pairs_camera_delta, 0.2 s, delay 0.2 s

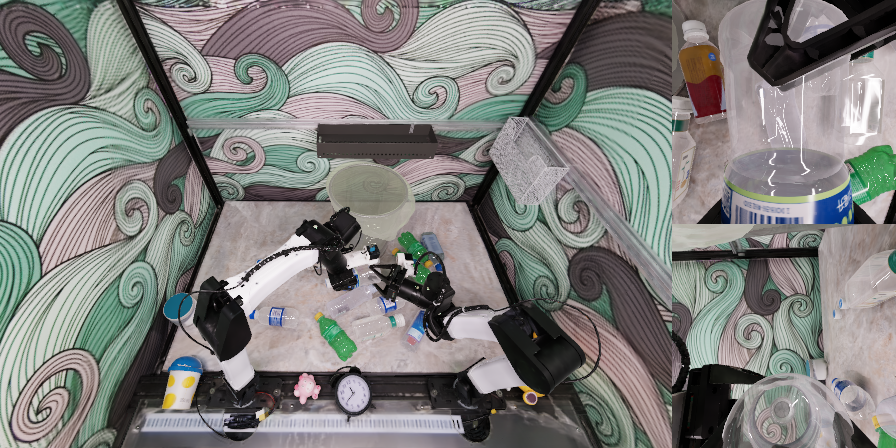R 108 146 806, -87 -36 34, 1 67 74, 57. L 33 156 787, 33 54 77, 25 74 -63, 62. Camera 890, 0 -65 -76

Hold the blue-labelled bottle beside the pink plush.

R: position x=+1 y=-2 z=+1 rotation rx=+0.3 ry=+0.2 rz=+0.3 grip=-40 | L: position x=+1 y=-1 z=-3 rotation rx=+0.4 ry=+0.7 rz=-0.3 grip=+15
